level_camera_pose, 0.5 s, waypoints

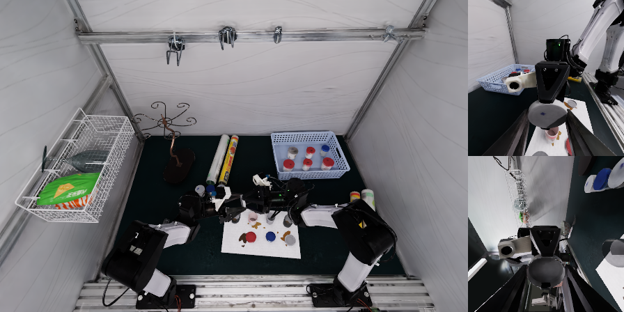R 36 726 360, -100 1 -5, 1 100 -1, 53. L 20 725 355, 97 1 22, 22 -1 -97, 53. Camera 905, -1 78 62, 100 1 0
R509682340400501495501600499053 L505681339597501522522499403053

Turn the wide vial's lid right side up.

R509682340400501495501600499093 L505681339597501522522500403045
